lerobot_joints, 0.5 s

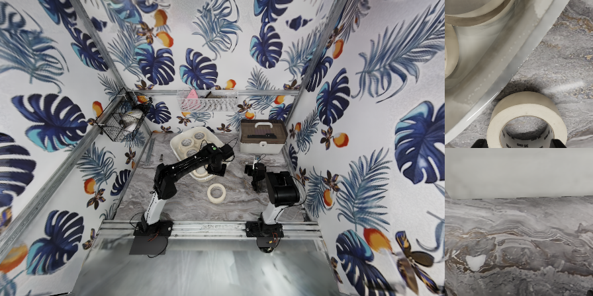R joints 5 97 23 46 8 4, 391 -294 45, 88 -6 -47, -7 -100 0, 93. L joints -53 125 121 -81 -4 -39, 274 -43 134, 10 -3 -99, -24 -97 0, 43. Camera -152 -79 891, 64 1 -77, 1 -100 0
{"right_j1.pos": 4.6, "right_j2.pos": 96.5, "right_j3.pos": 23.3, "right_j4.pos": 45.6, "right_j5.pos": 7.7, "right_j6.pos": 3.7, "right_grip.pos": 100, "left_j1.pos": -53.5, "left_j2.pos": 125.1, "left_j3.pos": 121.0, "left_j4.pos": -80.7, "left_j5.pos": -3.8, "left_j6.pos": -38.9, "left_grip.pos": 46}

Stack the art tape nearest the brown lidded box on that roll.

{"right_j1.pos": 4.6, "right_j2.pos": 96.5, "right_j3.pos": 23.3, "right_j4.pos": 45.6, "right_j5.pos": 7.7, "right_j6.pos": 3.7, "right_grip.pos": 100, "left_j1.pos": -45.5, "left_j2.pos": 129.7, "left_j3.pos": 130.2, "left_j4.pos": -81.5, "left_j5.pos": -5.2, "left_j6.pos": -32.3, "left_grip.pos": 47}
